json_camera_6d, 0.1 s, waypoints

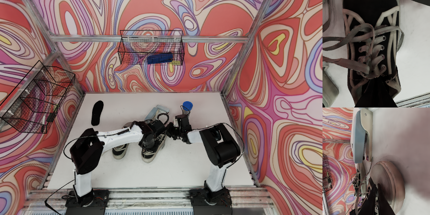R 11 146 943, -73 4 69, 53 67 52, 3. L -60 237 864, 5 53 84, 91 33 -26, 6. Camera 873, 0 -63 -78
{"right": {"position": [0.011, 0.146, 0.943], "rotation": [0.441, -0.740, 0.507, 0.529, 0.671, 0.520], "gripper": 0.003}, "left": {"position": [-0.060, 0.237, 0.864], "rotation": [0.416, -0.780, 0.467, 0.908, 0.325, -0.265], "gripper": 0.006}}

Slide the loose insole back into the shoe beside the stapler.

{"right": {"position": [0.017, 0.173, 0.954], "rotation": [0.445, -0.709, 0.547, 0.570, 0.695, 0.438], "gripper": 0.003}, "left": {"position": [-0.057, 0.235, 0.869], "rotation": [0.414, -0.795, 0.443, 0.908, 0.325, -0.264], "gripper": 0.032}}
